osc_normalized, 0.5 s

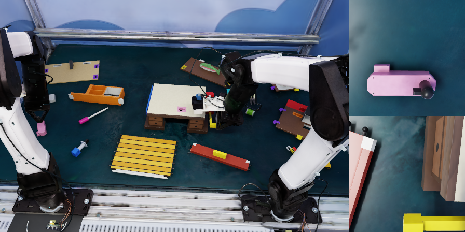R 238 -155 68, 3 27 -96, 100 -1 3, 10. L 261 426 77, -12 24 -96, 89 45 0, 68. Camera -296 -34 686, 67 3 -74, 4 -100 0

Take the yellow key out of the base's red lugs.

[-0.146, 0.000, 0.000, 0.008, 0.008, 0.005, 1.00, 0.000, 0.000, 0.000, 0.000, 0.000, 0.000, -0.40]
